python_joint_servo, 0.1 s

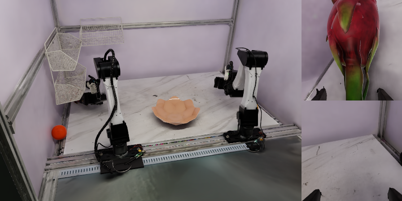R joints -13 104 25 68 -4 5, 423 -379 96, 97 -15 -19, -16 -98 -9, 83. L joints 8 114 48 31 -36 8, 436 464 36, 56 67 -48, 51 -74 -44, 61. Camera -787 325 742, 84 -17 -51, -20 -98 0
right.servo_j([-0.221, 1.811, 0.445, 1.183, -0.062, 0.094])
right.gripper.move(0.083)
left.servo_j([0.133, 1.985, 0.841, 0.537, -0.631, 0.137])
left.gripper.move(0.061)

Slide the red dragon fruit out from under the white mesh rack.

right.servo_j([-0.355, 1.851, 0.512, 1.086, -0.211, 0.063])
right.gripper.move(0.080)
left.servo_j([0.156, 2.040, 0.890, 0.587, -0.581, 0.156])
left.gripper.move(0.060)
